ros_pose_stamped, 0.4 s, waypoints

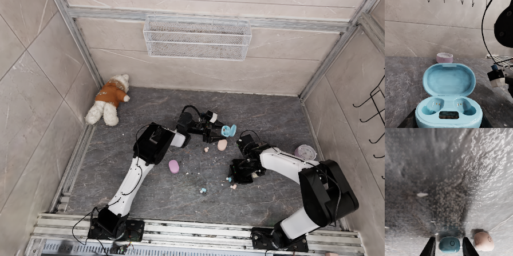R 226 -142 17, -8 33 -94, -98 -21 0, 29. L 417 -100 91, -15 -99 7, -98 16 7, 59. Camera -84 40 869, 55 1 -83, 5 -100 3
right_pose: {position: {x: 0.2258, y: -0.1417, z: 0.0172}, orientation: {x: -0.766, y: 0.619, z: 0.135, w: 0.106}}
right_gripper: {position: 0.0289}
left_pose: {position: {x: 0.4173, y: -0.0995, z: 0.0913}, orientation: {x: 0.462, y: -0.501, z: 0.455, w: 0.574}}
left_gripper: {position: 0.0592}

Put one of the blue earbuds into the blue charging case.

right_pose: {position: {x: 0.2246, y: -0.1423, z: 0.0171}, orientation: {x: -0.770, y: 0.615, z: 0.135, w: 0.105}}
right_gripper: {position: 0.0162}
left_pose: {position: {x: 0.4174, y: -0.0995, z: 0.0913}, orientation: {x: 0.462, y: -0.501, z: 0.454, w: 0.574}}
left_gripper: {position: 0.0489}
